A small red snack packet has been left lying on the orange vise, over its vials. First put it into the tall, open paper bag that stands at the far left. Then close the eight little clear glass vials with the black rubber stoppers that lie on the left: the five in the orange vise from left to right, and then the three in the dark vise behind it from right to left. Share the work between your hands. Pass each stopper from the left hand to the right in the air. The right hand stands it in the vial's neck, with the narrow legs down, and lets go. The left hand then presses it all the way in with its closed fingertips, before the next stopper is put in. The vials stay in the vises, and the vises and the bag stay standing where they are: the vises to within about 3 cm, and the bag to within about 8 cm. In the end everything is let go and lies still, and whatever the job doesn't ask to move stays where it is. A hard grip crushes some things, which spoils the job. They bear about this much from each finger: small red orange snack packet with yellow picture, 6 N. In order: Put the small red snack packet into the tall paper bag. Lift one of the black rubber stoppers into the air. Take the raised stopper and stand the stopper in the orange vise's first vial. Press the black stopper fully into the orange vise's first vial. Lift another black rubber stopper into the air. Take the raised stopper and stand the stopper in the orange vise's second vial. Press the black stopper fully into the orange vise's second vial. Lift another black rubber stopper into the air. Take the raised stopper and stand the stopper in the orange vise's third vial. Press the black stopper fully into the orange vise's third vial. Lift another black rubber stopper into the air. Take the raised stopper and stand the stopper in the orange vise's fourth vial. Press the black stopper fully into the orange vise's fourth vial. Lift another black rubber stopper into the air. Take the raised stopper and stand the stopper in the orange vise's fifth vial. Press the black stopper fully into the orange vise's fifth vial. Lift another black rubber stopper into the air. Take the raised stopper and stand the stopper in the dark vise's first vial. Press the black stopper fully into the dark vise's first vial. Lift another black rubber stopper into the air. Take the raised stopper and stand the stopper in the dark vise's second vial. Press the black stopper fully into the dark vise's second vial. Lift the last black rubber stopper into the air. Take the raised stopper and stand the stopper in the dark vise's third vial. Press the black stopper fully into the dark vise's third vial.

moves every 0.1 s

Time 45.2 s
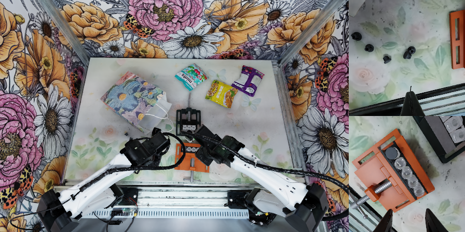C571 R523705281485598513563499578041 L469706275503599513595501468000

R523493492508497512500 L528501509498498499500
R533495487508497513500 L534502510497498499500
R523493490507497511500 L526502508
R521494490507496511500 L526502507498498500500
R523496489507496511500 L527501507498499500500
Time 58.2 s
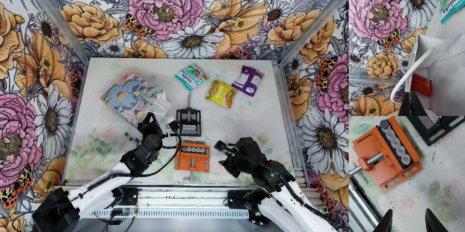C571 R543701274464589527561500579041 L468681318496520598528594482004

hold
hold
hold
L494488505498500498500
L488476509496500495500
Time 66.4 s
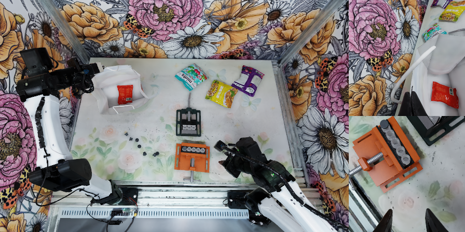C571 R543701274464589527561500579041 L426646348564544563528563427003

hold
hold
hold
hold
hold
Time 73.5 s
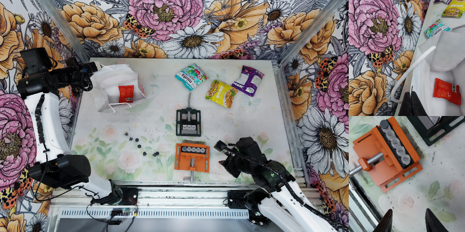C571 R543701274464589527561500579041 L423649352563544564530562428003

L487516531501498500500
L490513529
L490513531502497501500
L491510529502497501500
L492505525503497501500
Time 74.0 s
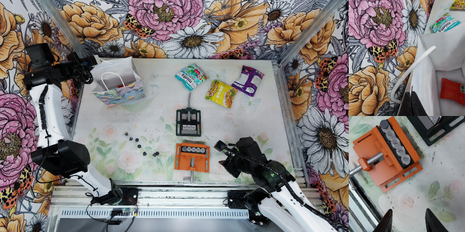C571 R543701274464589527561500579041 L418655362562543566532563429003

L492506524502497502500
L493508521
L493508521
L494509518
L495509515
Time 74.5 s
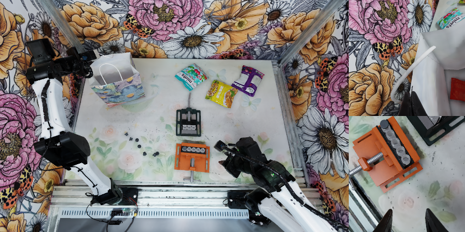C571 R543701274464589527561500579041 L416657370561542567533564430003

L497508513
L497507511
L497507511
L497508511
L498509510
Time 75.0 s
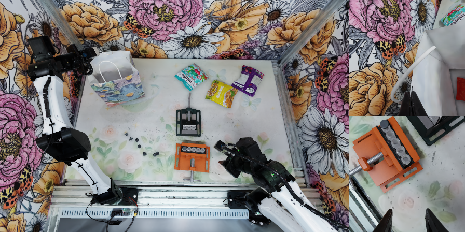C571 R543701274464589527561500579041 L414658374561541568532565431003

L499509506497499501500
L500508503497499500500
L501507502497499500500
L501506501
L501506501
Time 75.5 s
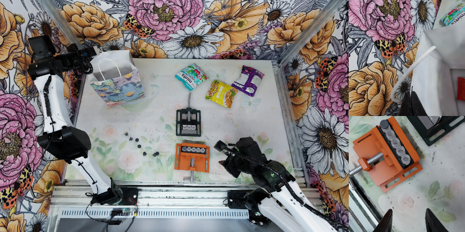C571 R543701274464589527561500579041 L414659375561542568532565431003

L500506501
L500505501
L500503501
hold
hold
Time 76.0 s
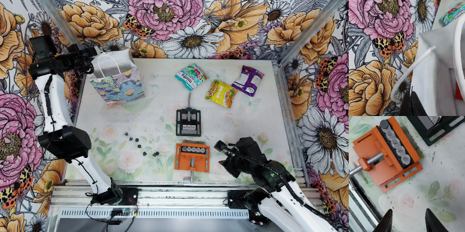C571 R543701274464589527561500579041 L414660375560543567533564430003

hold
hold
L500501500500500500525
L500501500500500500525
L500501500500500500515
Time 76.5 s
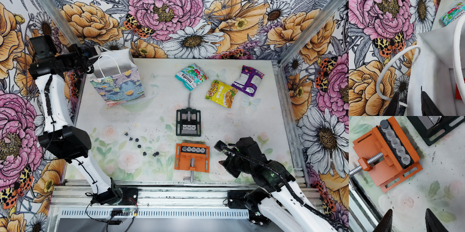C571 R543701274464589527561500579041 L414660375560543567533564430027

hold
hold
hold
L496496493
L492491486
L488484476
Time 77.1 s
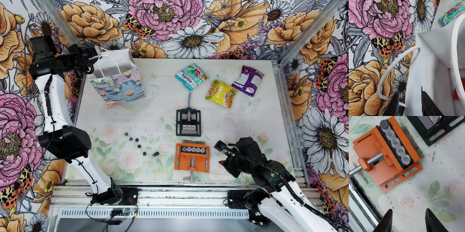C571 R543701274464589527561500579041 L414660374560544567533562429028

L484477466
L488474470
L496472476504502501500
L505475483505503501500
L507478488505503500500
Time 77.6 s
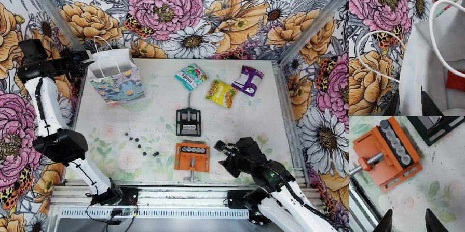C571 R543701274464589527561500579041 L408659369558546567535560428028

L507478489505503500500
L508479490505503500500
L507481491504503500500
L505488494503502500500
L502497498
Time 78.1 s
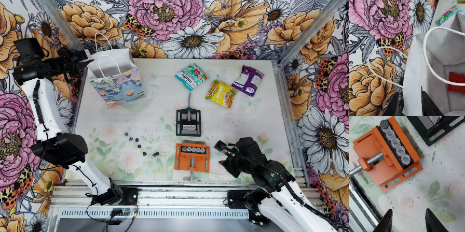C571 R543701274464589527561500579041 L410653366560543567532564430028

L500502501
L499504501
L498504501
L498504501
L499503501
L499503502
L499503501
L499503501
L499503501
L500502501
L500502501
L499502501
L499502501
L499502501
L499501501
L499501501
L498498488494495499500
L497494475489489499500
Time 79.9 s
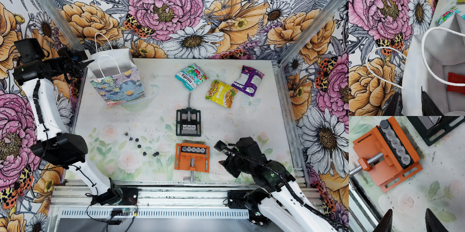C571 R543701274464589527561500579041 L410655365560544567534561429028

L499491462485484498500
L499480454484481500500
L501477451485480501500
L502484453484479500500
L504498453481478498500
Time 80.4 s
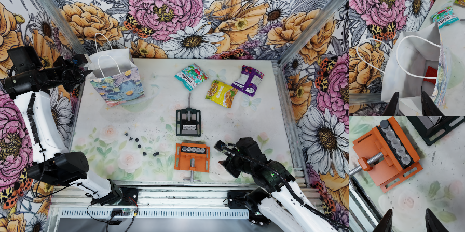C571 R543701274464589527561500579041 L412650349548556567549547426028

L506504456480478498500
L507504456480478499500
L509502456481478499500
L510504454482478499500
L511508453482479499500
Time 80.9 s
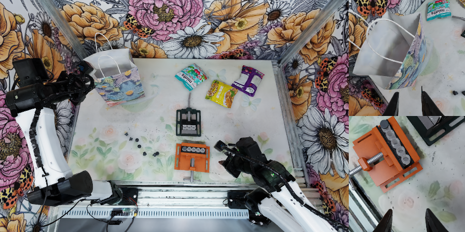C571 R543701274464589527561500579041 L417652332534571562566528431028

L508509461485482499500
L509513464486482500500
L510518465486481500500
L510517470487483500500
L510518473488483500500
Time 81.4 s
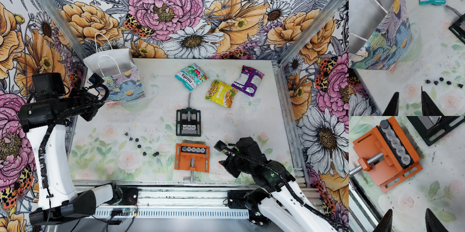C571 R543701274464589527561500579041 L425659319527581552578514439028

L510522476488482500500
L508523479489483501500
L510522481490482501500
L510522481490481501500
L508519484492482501500
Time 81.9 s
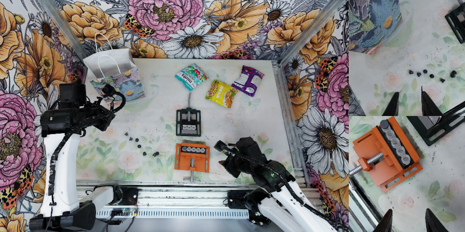C571 R543701274464589527561500579041 L432671309521589540586502449028

L508520484492481501500
L509522484491480502500
L507519486493482502500
L509520486492482501500
L509522485492481501500
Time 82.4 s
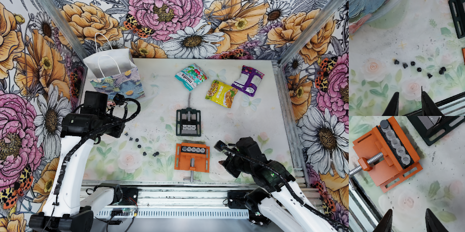C571 R543701274464589527561500579041 L439681301516595527593495465028

L508519486493482501500
L511521485493482501500
L511522485492481501500
L509519487493482502500
L511521486492482501500
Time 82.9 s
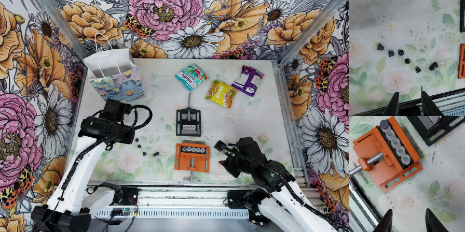C571 R543701274464589527561500579041 L447691294513598515598489482028

L512524486492481501500
L510524487492483501500
L511526487491482501500
L513528487490482501500
L512526488491484501500
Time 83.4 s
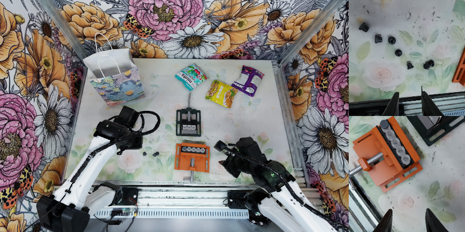C571 R543701274464589527561500579041 L453702287512599503599488500028

L511530490490483500500
L508532494490482500500
L506531495490484500500
L504529498492486500500
L502524501494488499500
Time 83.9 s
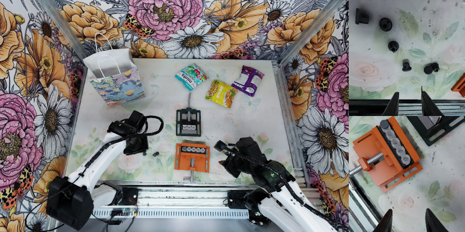C571 R543701274464589527561500579041 L457715283513599491598489519028

L500521502495490500500
L499518502495492500500
L498514503496492500500
L497512502497493501500
L497510501497494501500
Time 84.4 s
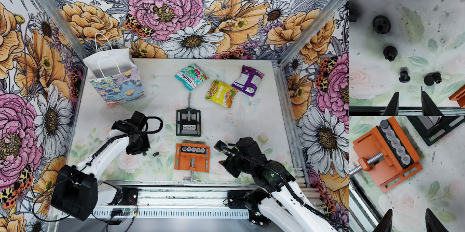C571 R543701274464589527561500579041 L458721284516598487596488527028

L496510500496496502500
L495510500495497503500
L495511499495498504500
L495507499496498503500
L496503500498498503500
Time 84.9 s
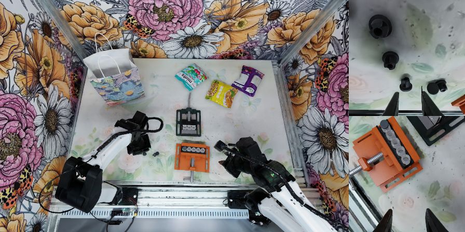C571 R543701274464589527561500579041 L458725283515597482595491529028

L496500501
L496500501
L496500500
L496500500
L496499501
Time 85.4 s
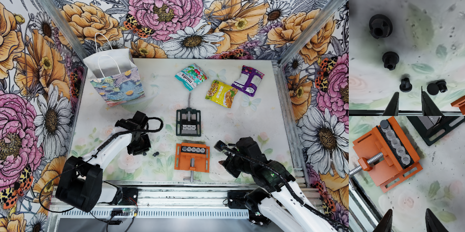C571 R543701274464589527561500579041 L458725283515597482595491530028

L496499501
L496499501
L497498500
L498499499
L499499499
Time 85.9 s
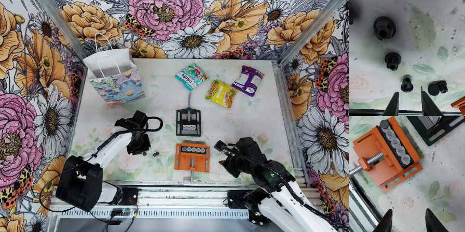C571 R543701274464589527561500579041 L457725284514597481595492531028

hold
hold
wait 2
L500505499498500500500
L500509499496500501500
L500511499495500502500
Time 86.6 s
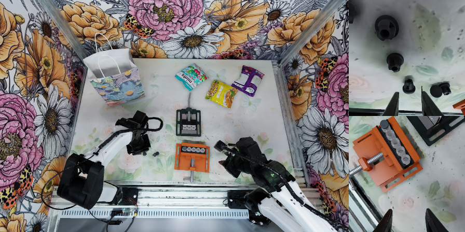C571 R543701274464589527561500579041 L457726283512597478595495531028

L500510500495500501500
L500509501496500501500
L500509501496500501500
L500506501
L500506500498500500500
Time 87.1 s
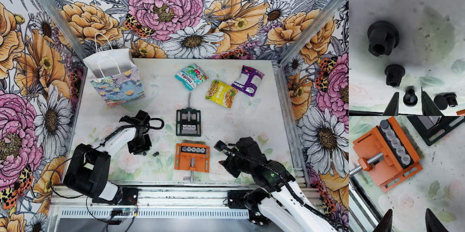C571 R543701274464589527561500579041 L457729283510596473595499532028

L500506501498500500500
L500505500
L500504501
L501502501
hold
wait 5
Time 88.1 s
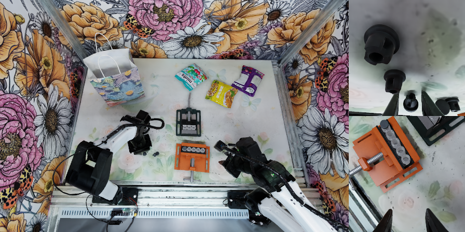C571 R543701274464589527561500579041 L457731283510595471595500532028

hold
hold
hold
hold
hold
L499500499499501500480
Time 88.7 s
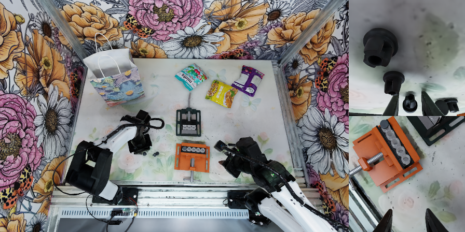C571 R543701274464589527561500579041 L457731283510595471595500532023

L499500499499501500480
L499500499500501500490
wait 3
L500488499
L500477499
R485498501505501501500 L505466500498498496500
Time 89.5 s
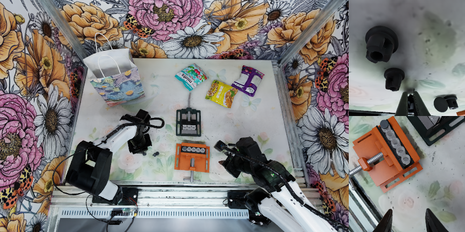C571 R543701274464589527561500580041 L457729284510595471595500531009

R470496502510502502500 L511458501497496491500
R462494504513504504500 L513458499495495489500
R462493509515509505500 L524466498493494487500
R462493514517513505500 L534473498491494485500
R462493515517513505500 L540478499491494485500
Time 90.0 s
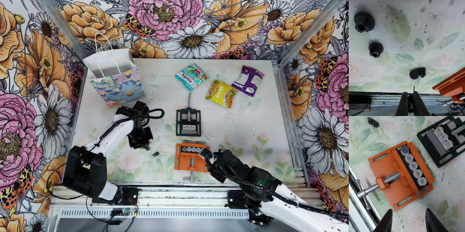C571 R527699271461584538557490582041 L464716288524592470592488537009

R461492516518514506500 L544482500490494485500
R461490518519514507500 L546485500490493485500
R461488517519513508500 L544485501490493485500
R459484518519512509500 L546484503491492485500
R456479517520512510500 L547483506491492484500
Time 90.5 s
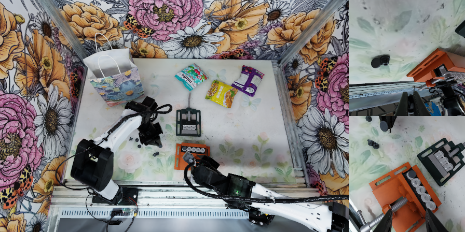C571 R512701272463575555562476575041 L479712290541584464587476543009

R455476517520511511500 L547483506492492484500
R468477515516510510500 L534487505494493488500
R477483520515509510500 L528485499494494489500
R482488523514508509500 L524484495494494489500
R481493523513507508500 L523482493495495489500
